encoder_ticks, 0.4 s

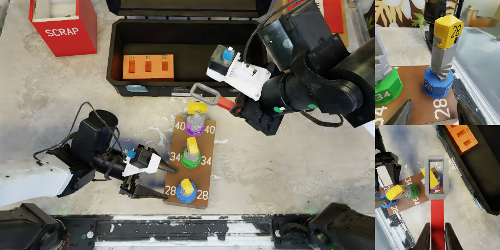R joints 38 76 82 -70 -10 -21, 216 -97 252, 22 40 -89, 88 -48 0, 16. L joints -35 85 15 28 68 32, 105 41 95, -31 -92 -25, -95 29 12, 56. Camera 4 9 721, 35 -2 -94, -1 -100 2
2483,2918,2976,1257,1931,1810,16,1653,3010,2222,2364,2826,2416,56

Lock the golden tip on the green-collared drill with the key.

2385,3042,3061,1181,1773,1396,0,1765,2998,2236,2474,2907,2394,58
